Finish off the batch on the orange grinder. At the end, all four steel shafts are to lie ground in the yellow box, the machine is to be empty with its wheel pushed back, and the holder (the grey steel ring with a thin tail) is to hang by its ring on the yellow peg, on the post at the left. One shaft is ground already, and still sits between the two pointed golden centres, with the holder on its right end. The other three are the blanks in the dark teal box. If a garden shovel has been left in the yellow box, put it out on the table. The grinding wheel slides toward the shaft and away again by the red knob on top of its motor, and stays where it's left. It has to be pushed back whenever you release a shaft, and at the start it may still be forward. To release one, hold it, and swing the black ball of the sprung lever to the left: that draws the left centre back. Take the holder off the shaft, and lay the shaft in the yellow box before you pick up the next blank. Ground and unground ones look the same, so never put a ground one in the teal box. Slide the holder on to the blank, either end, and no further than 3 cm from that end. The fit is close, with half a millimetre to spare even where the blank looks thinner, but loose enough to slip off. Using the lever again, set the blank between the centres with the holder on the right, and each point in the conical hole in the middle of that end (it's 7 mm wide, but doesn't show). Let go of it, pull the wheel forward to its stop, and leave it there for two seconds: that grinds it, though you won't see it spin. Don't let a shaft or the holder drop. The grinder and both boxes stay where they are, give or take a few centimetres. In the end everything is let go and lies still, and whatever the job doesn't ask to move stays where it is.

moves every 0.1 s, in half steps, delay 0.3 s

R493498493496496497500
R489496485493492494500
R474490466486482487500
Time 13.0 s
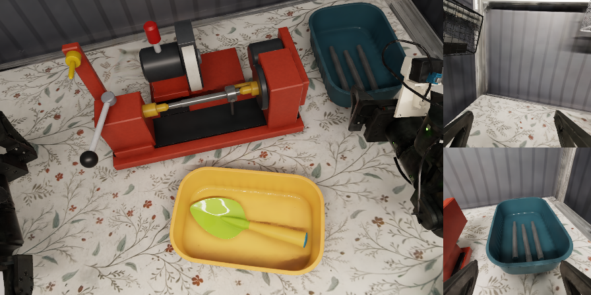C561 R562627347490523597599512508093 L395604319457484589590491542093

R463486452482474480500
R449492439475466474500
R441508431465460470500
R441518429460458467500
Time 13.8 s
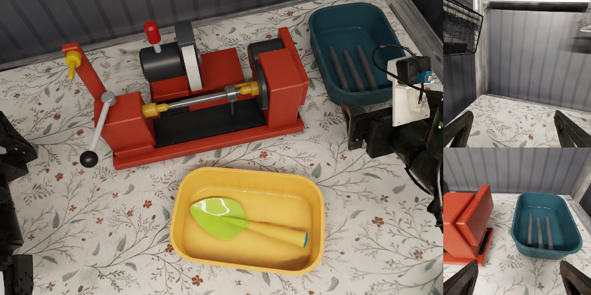C561 R552620335474538589596499529093 L395604319457484589590491542093

R452510417460460465500
R452510417462460466500
R453510419464460466500
R453518421464462464488
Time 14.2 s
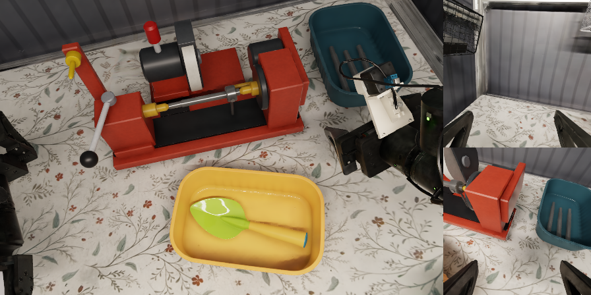C561 R542620325464557574587491549093 L395604319457484589590491542093

R454524425464464464488
R456524428466464465487
R457520432468466465493
R458514434470466465489
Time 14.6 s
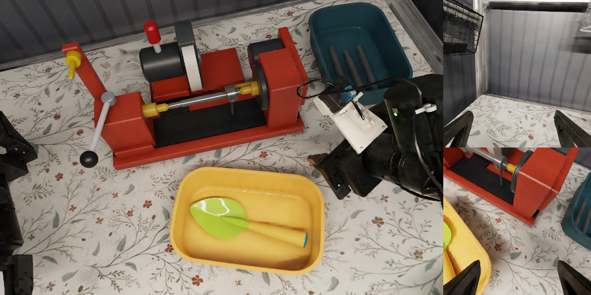C561 R531620314459574554572490568081 L395604319457484589590491542093

R458512436472466468492
R460512437472466468488
R465512440473468470492
R477508450479474475500
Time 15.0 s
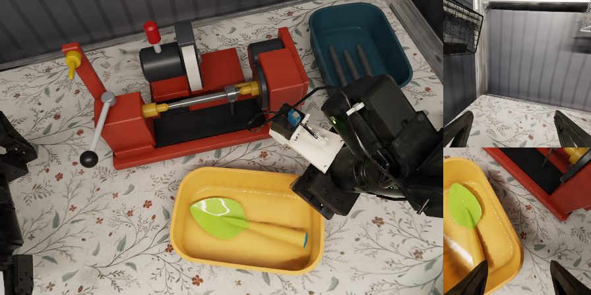C561 R521623305463587534556491582068 L395604319457484589590491542093

R484506456482478480493
R488502459483480482493
R485502462484482487500
R486500467484484489500
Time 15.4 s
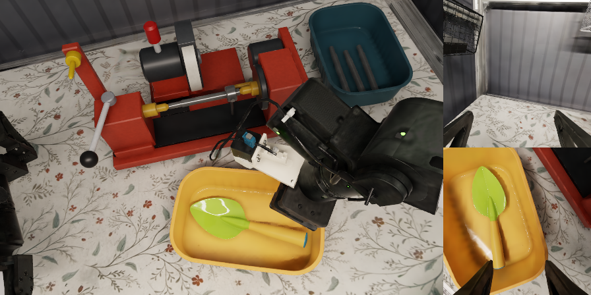C561 R515625298472594520543494590055 L395604319457484589590491542093

R490500469486486489500
R491498474487488491500
R491498474489486492500
R493498474489488492500
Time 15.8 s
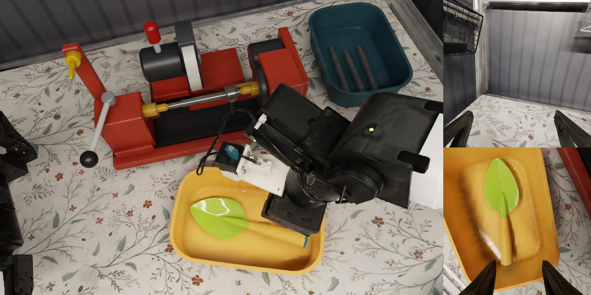C561 R512626295476596513537497593054 L395604319457484589590491542093

R491498472489486492500
R495498476489488494500
R498498479491492494500
R501496484493494496500
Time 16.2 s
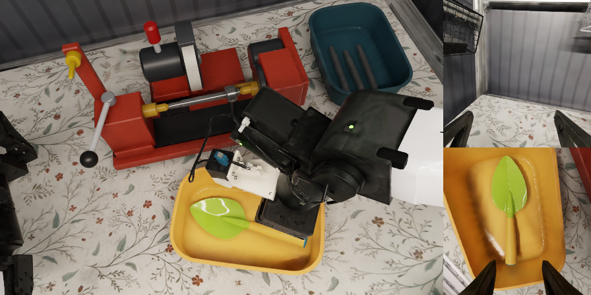C561 R510627293478597510533498594053 L395604319457484589590491542093

R501496486495494497500
R501496486495494497500
R501496486495496497500
R500496488496496499500
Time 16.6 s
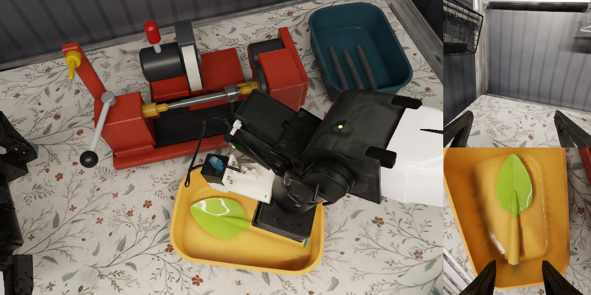C561 R510627292479597508532499595053 L395604319457484589590491542093

R502498492
R503500496
hold
hold
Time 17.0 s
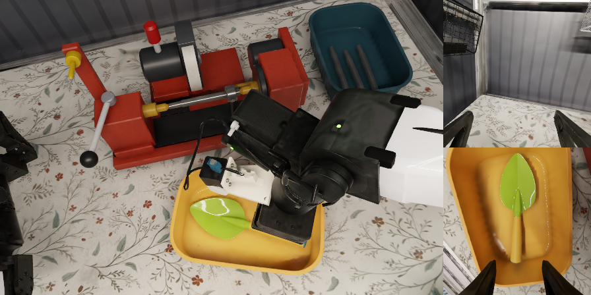C561 R510626291479598506530501595053 L395604319457484589590491542093

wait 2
R495514503500500500494
R491528504500500500494
R482556509500502500493
R476582509500502498495
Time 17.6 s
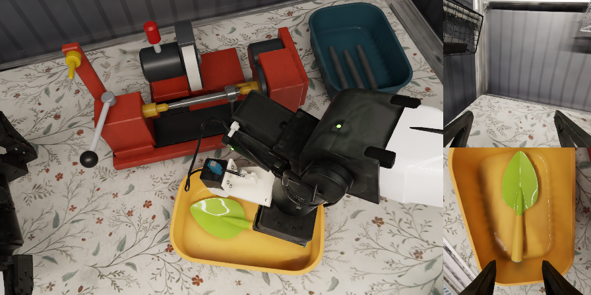C561 R510626290480598505530501595051 L395604319457484589590491542093

R480574506
R482568507
R484556509503502505500
R488552508
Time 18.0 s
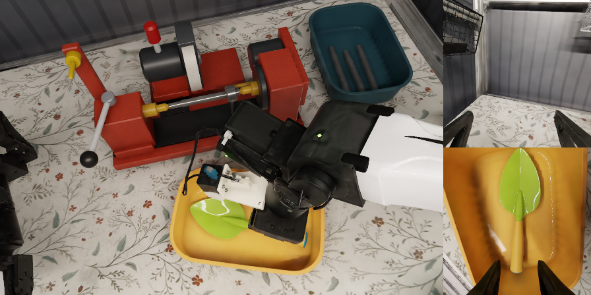C561 R508636291482598504529502596044 L395604319457484589590491542093

R493552507
R495544505
R497542504
R500538502
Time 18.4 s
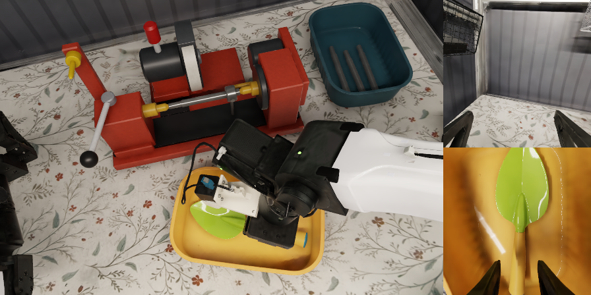C561 R506642292480598505529501596044 L395604319457484589590491542093

R500534502
R502532500
R504532501
R504532499
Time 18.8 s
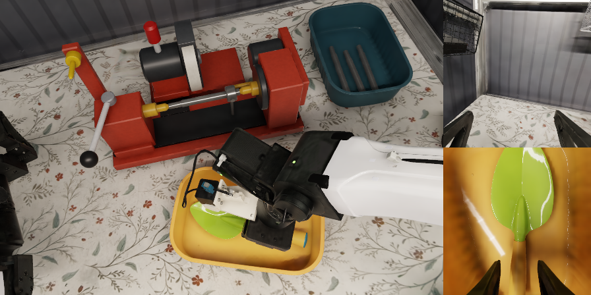C561 R505647292479598505529501596044 L395604319457484589590491542093

R504530499
R504524499
R506518499
R507516497
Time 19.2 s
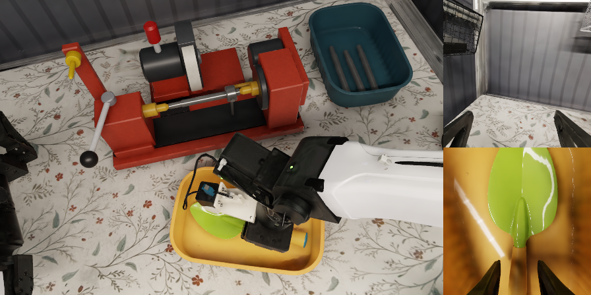C561 R505649292479598505529501596044 L395604319457484589590491542093

R509516498
R509514498
R506508499
hold
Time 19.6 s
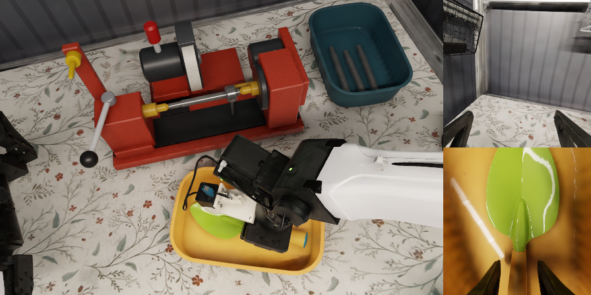C561 R505651292479598505529501596044 L395604319457484589590491542093

hold
hold
R502500502500502500463
R502500502500502500463
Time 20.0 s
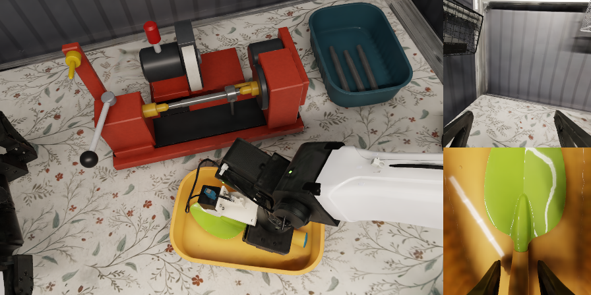C561 R505652292479598505529501596044 L395604319457484589590491542093

R500500500500502500484
R500500500500502500490
R500500500500502500490
R502500500500500500490
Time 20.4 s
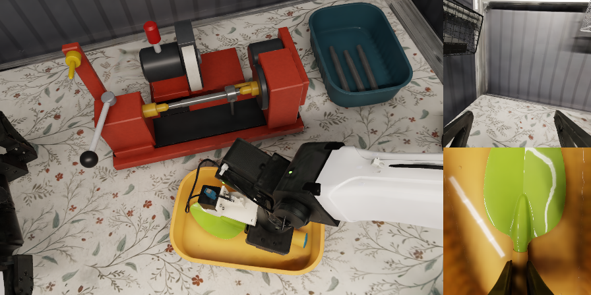C561 R505652292479598505530501596018 L395604319457484589590491542093

hold
hold
hold
hold
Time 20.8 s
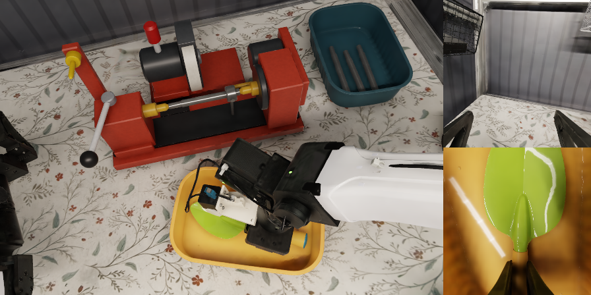C561 R505652292479598505530501595018 L395604319457484589590491542093

R500488500
R500476500
R500442500
R498410502
R497380505
R496364507505500505490
R527386516504504503490
R557414522500506498490
R558448516499506496490
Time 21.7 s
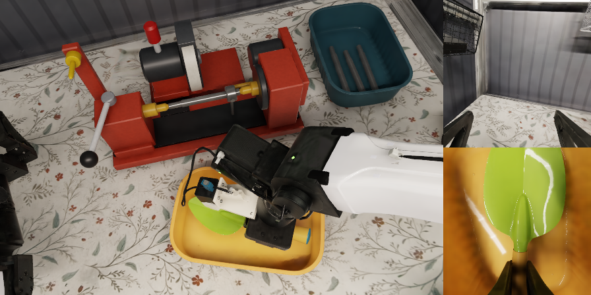C561 R505639292479598505530501595018 L395604319457484589590491542093

R561466521498504498490
R562474527502502502490
R570476535503502505490
R580480537503502505490
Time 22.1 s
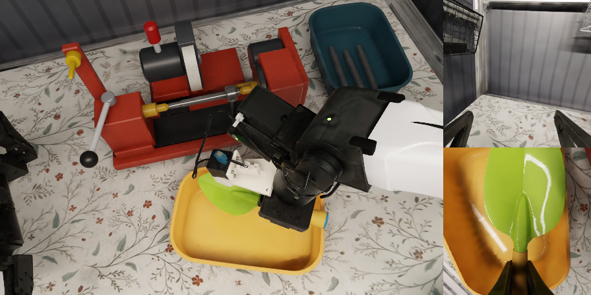C561 R513631295482598505535501594018 L395604319457484589590491542093

R577482534501500504490
R573486531501498504490
R573486531501498504490
R574486529501498504490
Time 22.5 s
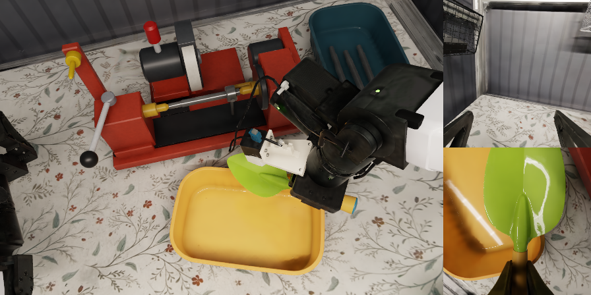C561 R526630303482598508542501591018 L395604319457484589590491542093

R574486529501498504490
R572494529501498504490
R570502528501496504490
R551504519501494504490
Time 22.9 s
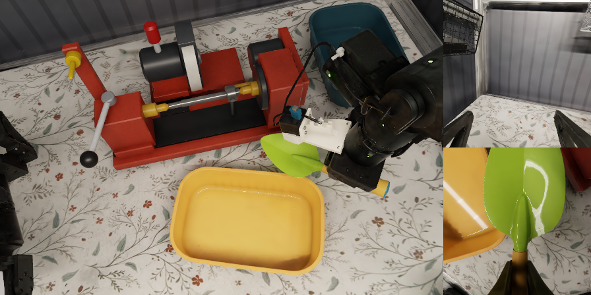C561 R539630310483598509548500588018 L395604319457484589590491542093

R530528512501492506490
R511552506501490506490
R501550504501492506490
R496548511503494505490
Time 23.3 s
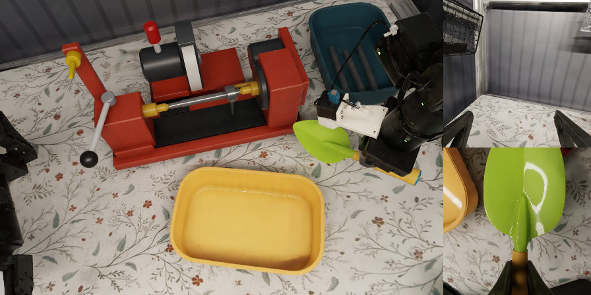C561 R551634313484598508550501586018 L395604319457484589590491542093

R490538518507494507490
R491540516507496507490
R491536513505496507490
R491522513505496507490
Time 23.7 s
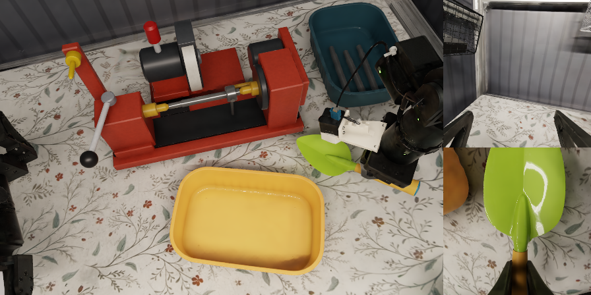C561 R552643313483598507549502587018 L395604319457484589590491542093

R491514514507496506490
R491512514505498505490
R492514509503498505490
R494516507
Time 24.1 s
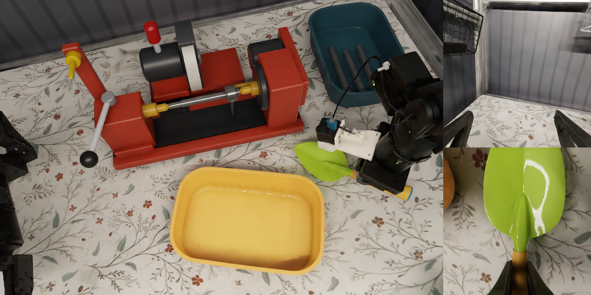C561 R552648313483598507548502587018 L395604319457484589590491542093

R495514505
R495510505
R495508505
R495506505
